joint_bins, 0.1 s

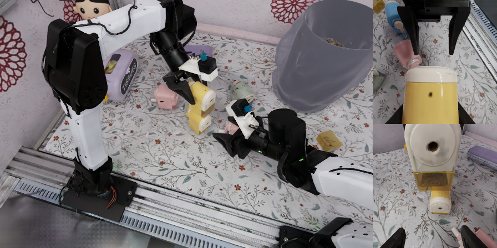R joints 47 75 26 23 -17 -6, 217 -2 129, 39 82 -41, 90 -43 -1, 67. L joints -20 107 96 -86 42 98, 266 91 187, -31 -59 -75, -90 44 2, 47. Camera -134 -5 695, 50 16 -85, 28 -96 -2

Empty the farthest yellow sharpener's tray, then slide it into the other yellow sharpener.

128 127 128 127 128 128 190 128 128 128 128 128 128 84
